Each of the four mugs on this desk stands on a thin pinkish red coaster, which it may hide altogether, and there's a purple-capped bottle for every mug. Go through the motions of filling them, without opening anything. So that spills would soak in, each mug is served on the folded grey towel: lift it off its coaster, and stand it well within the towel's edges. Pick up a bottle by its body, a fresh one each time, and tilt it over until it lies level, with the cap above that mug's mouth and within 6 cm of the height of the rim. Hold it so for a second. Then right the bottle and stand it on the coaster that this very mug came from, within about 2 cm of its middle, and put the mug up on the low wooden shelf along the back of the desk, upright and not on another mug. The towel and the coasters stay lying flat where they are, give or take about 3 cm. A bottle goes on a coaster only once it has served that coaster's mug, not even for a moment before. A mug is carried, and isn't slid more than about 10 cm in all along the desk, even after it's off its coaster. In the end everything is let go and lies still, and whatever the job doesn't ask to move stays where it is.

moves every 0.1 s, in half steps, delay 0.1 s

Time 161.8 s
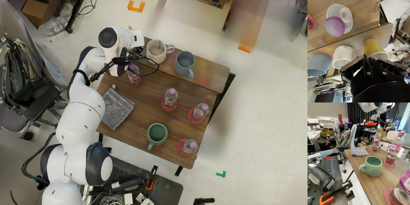C576 R478763388521589541423489563008e442684247

R486498508
R495496503
hold
R505498497
R505500497
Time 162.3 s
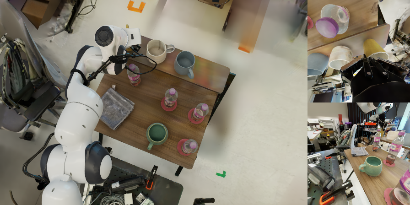C576 R476763390521589541423490563008e441686248

hold
hold
R496502497
R496502497
R496502497
R496502497
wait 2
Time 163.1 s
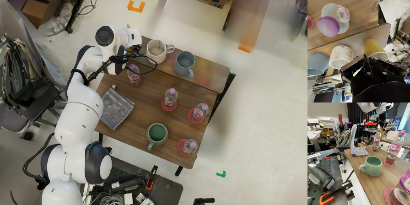C576 R477763390522589541423490563008e441686248

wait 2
R498506498
R500512498
R500510500500500500536
R500508500502500500536
R500504502502500500534
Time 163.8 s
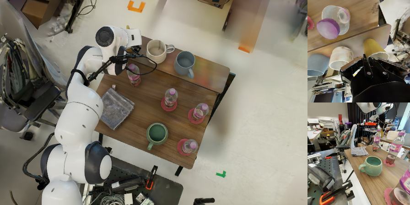C576 R476764389521589540423490563015e441686248

R500502502502500500525
R498486498502500500516
R495472493502500500506
R491452482
R487438469
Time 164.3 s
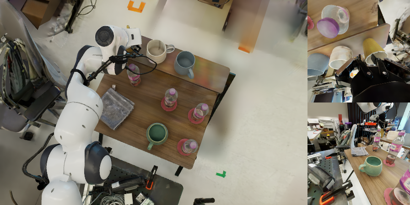C576 R476763390521589541423489563045e441685248

R494442454500502500500
R502452443498504502500
R522474423497512504500
R537490407497518508500
R541502406499520508500
